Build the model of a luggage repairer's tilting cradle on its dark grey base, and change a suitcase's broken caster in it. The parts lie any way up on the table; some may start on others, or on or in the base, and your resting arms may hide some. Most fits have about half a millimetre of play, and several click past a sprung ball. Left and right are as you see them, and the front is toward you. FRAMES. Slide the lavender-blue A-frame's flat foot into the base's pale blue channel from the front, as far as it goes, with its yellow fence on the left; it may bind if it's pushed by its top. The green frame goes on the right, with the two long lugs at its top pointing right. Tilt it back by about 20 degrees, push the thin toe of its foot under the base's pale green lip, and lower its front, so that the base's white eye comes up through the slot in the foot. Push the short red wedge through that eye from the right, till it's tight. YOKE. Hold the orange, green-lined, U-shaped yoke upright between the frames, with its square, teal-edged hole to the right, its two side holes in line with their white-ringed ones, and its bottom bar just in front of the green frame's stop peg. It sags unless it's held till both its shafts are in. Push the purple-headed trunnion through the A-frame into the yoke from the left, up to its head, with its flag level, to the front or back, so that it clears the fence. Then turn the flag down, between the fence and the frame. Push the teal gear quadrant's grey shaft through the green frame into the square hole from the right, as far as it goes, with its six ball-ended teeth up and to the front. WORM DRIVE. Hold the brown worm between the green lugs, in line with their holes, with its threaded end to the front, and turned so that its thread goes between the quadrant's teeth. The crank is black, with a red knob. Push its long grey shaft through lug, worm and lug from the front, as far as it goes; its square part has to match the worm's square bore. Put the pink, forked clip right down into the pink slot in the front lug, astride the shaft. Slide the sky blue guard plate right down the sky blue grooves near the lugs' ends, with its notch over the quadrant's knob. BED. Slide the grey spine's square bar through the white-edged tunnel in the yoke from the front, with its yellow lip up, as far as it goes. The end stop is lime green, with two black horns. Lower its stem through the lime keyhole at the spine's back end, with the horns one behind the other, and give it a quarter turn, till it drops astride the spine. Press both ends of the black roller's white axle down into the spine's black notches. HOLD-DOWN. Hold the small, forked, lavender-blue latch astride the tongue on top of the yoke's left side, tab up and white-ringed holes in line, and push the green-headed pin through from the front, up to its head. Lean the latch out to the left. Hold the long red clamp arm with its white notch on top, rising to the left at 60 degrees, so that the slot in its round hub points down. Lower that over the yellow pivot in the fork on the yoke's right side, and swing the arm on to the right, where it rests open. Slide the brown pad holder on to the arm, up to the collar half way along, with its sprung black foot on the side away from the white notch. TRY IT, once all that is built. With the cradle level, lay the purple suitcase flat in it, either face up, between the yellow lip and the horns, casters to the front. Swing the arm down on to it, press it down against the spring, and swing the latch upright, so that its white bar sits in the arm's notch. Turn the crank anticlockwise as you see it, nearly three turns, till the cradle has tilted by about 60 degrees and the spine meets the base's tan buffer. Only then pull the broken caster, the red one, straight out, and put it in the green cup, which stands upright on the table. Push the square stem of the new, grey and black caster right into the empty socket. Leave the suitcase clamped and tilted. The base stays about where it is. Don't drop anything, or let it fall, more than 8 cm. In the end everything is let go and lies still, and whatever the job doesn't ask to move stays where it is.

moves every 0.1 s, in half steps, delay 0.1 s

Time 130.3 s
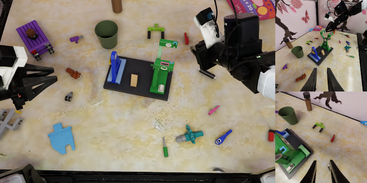C566 R548644350471564571591497540030 L454624312585527545547501412022

R523560600538584525500
R523588588524558515500
R521594572517536508500
R523572555515522504500
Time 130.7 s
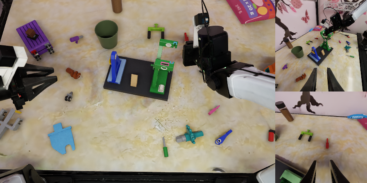C566 R548657361490556582599502510030 L454624312585527545547501412022

R520556548515516504500
R521542538512514502500
R524534533510514501500
R524516527510512501500
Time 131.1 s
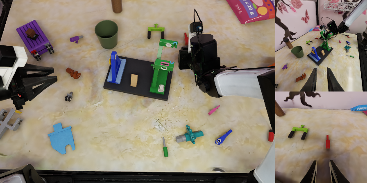C566 R548670365492556582600502508030 L454624312585527545547501412022

R521502523512512500500
R521494520510512501500
R518496516510512501500
R520500514508512501500
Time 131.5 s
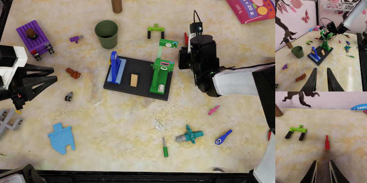C566 R548671367493555583600502507030 L454624312585527545547501412022

R520502514508512499500
R519504510506510499500
R515502506504508499500
R508500503
